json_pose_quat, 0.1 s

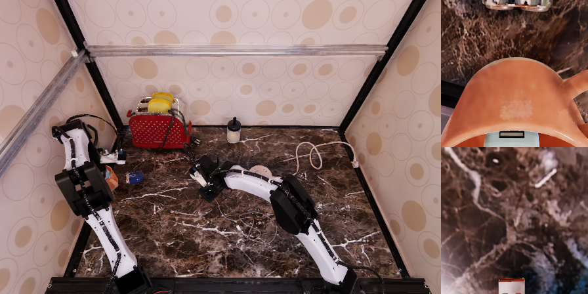R 351 108 14, 21 25 -95, 77 -64 0, 13. L 396 530 97, 1 1 -100, -95 -31 -1, 27. Camera -124 62 885, 64 0 -77, 0 -100 1
{"right": {"position": [0.351, 0.108, 0.014], "rotation": [0.069, -0.892, -0.420, -0.150], "gripper": 0.013}, "left": {"position": [0.396, 0.530, 0.097], "rotation": [0.005, -0.808, 0.589, -0.002], "gripper": 0.027}}

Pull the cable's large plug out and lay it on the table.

{"right": {"position": [0.351, 0.108, 0.016], "rotation": [0.070, -0.892, -0.419, -0.152], "gripper": 0.000}, "left": {"position": [0.397, 0.532, 0.079], "rotation": [-0.007, -0.808, 0.589, 0.003], "gripper": 0.000}}
